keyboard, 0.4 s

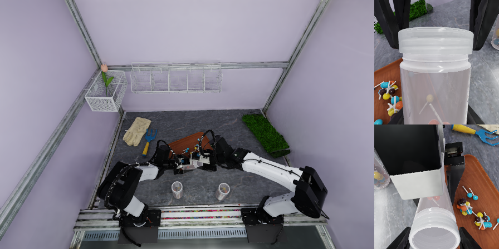R 63 753 361, -66 73 20, 5 -22 97, 55. L 17 815 377, 89 41 18, 6 30 -95, 55. Camera 894, 0 77 64, 100 0 0

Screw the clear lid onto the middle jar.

R> f1 w2 k16 e17 j5 x14 L> a2 w1 x14
